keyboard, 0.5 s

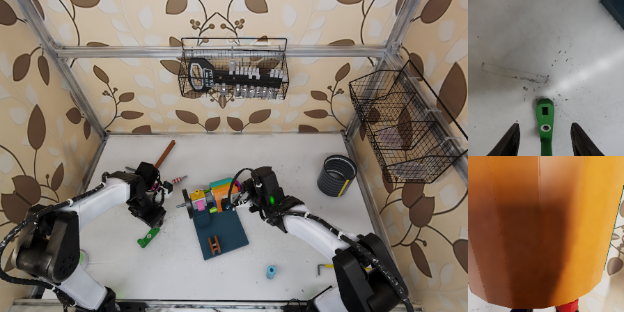R 23 750 470, -39 61 69, -19 -78 59, 20. L -291 839 399, 4 100 2, 84 -2 -54, 49. Camera 901, -1 78 63, 100 2 0

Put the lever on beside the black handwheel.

R> x20 L> d7 f1 w10 k3 j2
